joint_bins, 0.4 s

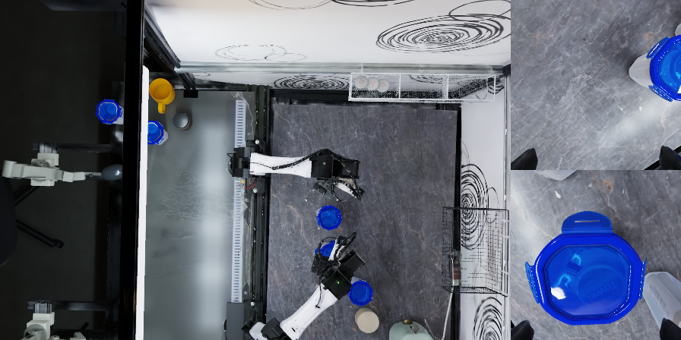R joints 45 111 107 -81 0 -30, 272 -33 176, 5 8 -100, 96 -26 3, 93. L joints -2 77 81 -76 11 31, 275 260 235, 29 -21 -93, -57 -82 1, 94. Camera 23 256 2016, -1 2 -100, 100 2 -1

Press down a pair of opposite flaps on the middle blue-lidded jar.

129 128 128 129 129 129 255 128 128 128 128 128 128 254
